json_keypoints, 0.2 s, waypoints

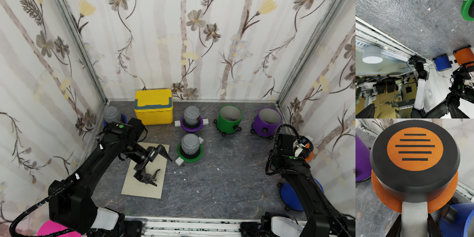R 274 -427 152, 44 -58 -69, -80 -59 -2, 30. L 166 115 240, -29 -73 -62, 83 -51 21, 99. Camera -133 39 920, 63 2 -77, 2 -100 -1
{"right": {"points": [221.1, -357.3, 234.1, 294.1, -411.7, 152.0, 253.9, -441.4, 151.2]}, "left": {"points": [201.4, 202.6, 313.5, 215.8, 84.4, 252.1, 116.5, 145.4, 227.0]}}

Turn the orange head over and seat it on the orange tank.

{"right": {"points": [225.1, -357.3, 217.8, 291.4, -417.6, 136.4, 265.4, -437.0, 136.1]}, "left": {"points": [200.6, 202.7, 313.7, 215.6, 84.7, 252.2, 116.4, 145.6, 226.7]}}
